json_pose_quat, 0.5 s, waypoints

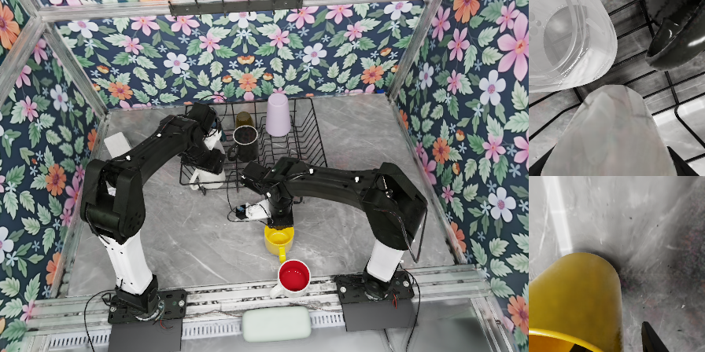R 189 -62 76, 0 0 -100, 100 -3 0, 37. L 381 138 103, 22 -9 -97, -41 -91 -1, 78. Camera -162 -8 885, 53 -3 -85, -8 -100 -2
{"right": {"position": [0.189, -0.062, 0.076], "rotation": [0.001, -0.717, -0.697, -0.003], "gripper": 0.037}, "left": {"position": [0.381, 0.138, 0.103], "rotation": [0.022, 0.970, -0.211, 0.117], "gripper": 0.078}}

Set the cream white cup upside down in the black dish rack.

{"right": {"position": [0.190, -0.062, 0.078], "rotation": [-0.001, -0.717, -0.697, -0.005], "gripper": 0.000}, "left": {"position": [0.377, 0.141, 0.099], "rotation": [0.017, 0.972, -0.209, 0.104], "gripper": 0.095}}
